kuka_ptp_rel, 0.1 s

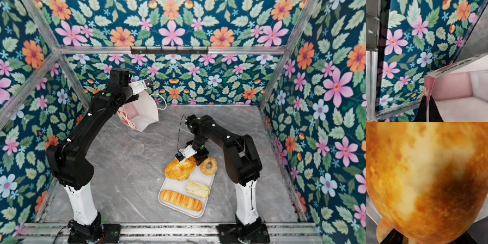R joints 25 118 92 -69 -11 -95, 312 -113 65, -18 13 -98, 84 53 -8, 62. L joints -16 111 114 -33 -13 62, 553 184 324, 87 -1 -49, -47 -32 -82, 3. Camera -117 -53 890, 63 0 -78, 0 -100 0

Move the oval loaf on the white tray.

R: PTP_REL {A1 0.00, A2 0.07, A3 0.08, A4 -0.03, A5 0.02, A6 0.00}
R: GRIP(61.1)
L: GRIP(0.0)
